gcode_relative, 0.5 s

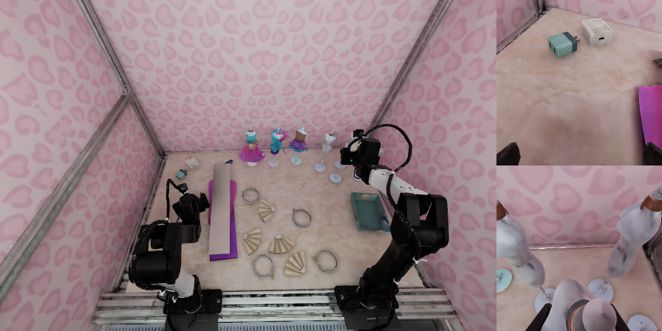R 538 -352 191, 88 -7 -47, -8 -100 0, 38. L 385 358 74, 84 26 -47, 34 -94 8, 93. Camera -105 90 878, 64 1 -77, -2 -100 -2

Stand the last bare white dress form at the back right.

T1 G91 G1 X0.1 Y0.2 Z-0.6 A0.0 B0.0 C0.0 S33.3
